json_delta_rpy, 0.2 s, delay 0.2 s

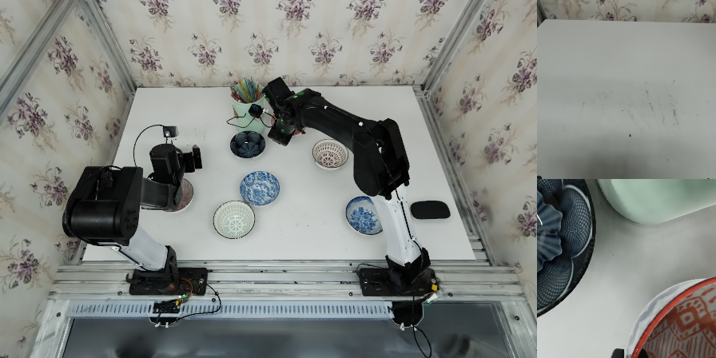R 441 1 84, 41 13 -90, 82 -47 31, 5. L 386 317 81, 92 12 -38, 10 -99 -5, 90. Camera -179 29 818, 52 1 -85, 0 -100 -1

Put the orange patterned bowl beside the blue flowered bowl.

{"right": {"position": {"x": -0.2, "y": -0.1, "z": -0.7}, "rotation": {"roll": -0.2, "pitch": 0.3, "yaw": 0.0}, "grip": 0.00}}
